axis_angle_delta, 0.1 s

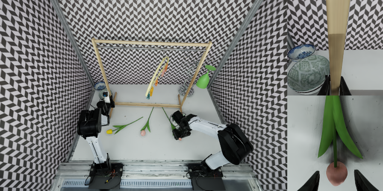R 209 -180 33, 0 -1 -100, 31 -95 1, 58. L 497 346 126, 99 -4 -14, -4 -100 1, 18. Camera -108 72 902, 62 0 -78, 0 -100 0

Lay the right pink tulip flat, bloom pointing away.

right position: -0.4 -0.2 -0.4; rotation: -0.19 0.89 -0.41 0.5; gripper: 5.8
left position: 0.0 0.0 0.1; rotation: -0.01 -1.00 -0.04 0.5; gripper: 1.2
